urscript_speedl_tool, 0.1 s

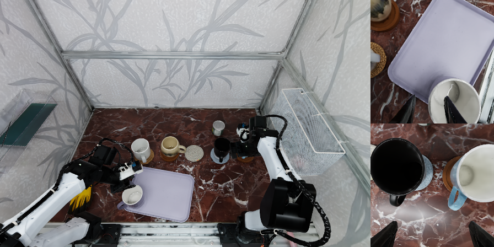R 264 728 433, -8 95 31, 99 4 13, 93. L -227 749 302, 49 85 17, 34 -1 -94, 39. Camera 877, 0 77 64, 100 0 0

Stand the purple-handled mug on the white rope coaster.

speedl(in_tool([-0.024, 0.009, -0.001, 0.00, 0.00, 0.00]), a=5) # right
rq_move(0) # right
speedl(in_tool([0.011, 0.006, 0.005, -0.05, 0.02, 0.04]), a=5) # left
rq_move(147) # left
